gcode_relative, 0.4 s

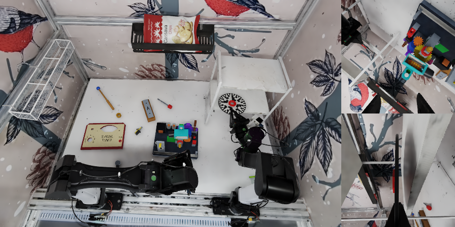R 393 -300 180, 97 25 -2, -2 0 -100, 3. L 156 -60 222, 78 -33 -53, -9 78 -62, 45. Camera -108 -19 932, 54 2 -84, 4 -100 0

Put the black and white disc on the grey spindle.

T1 G91 G1 X-0.2 Y0.0 Z0.3 A0.0 B0.0 C0.0 S0.0
T2 G91 G1 X0.0 Y0.0 Z0.0 A0.0 B0.0 C0.0 S44.7
